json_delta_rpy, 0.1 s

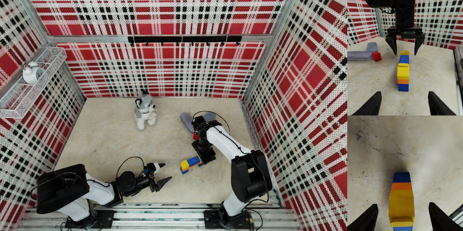R 264 -211 87, -2 0 -100, -91 -41 2, 69. L 173 -32 120, 45 -88 -13, -89 -46 0, 66. Camera -119 -73 887, 63 1 -78, 0 -100 -1

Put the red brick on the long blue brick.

{"right": {"position": {"x": 7.6, "y": 0.6, "z": 18.7}, "rotation": {"roll": 0.1, "pitch": -0.4, "yaw": 1.6}, "grip": 0.74}}
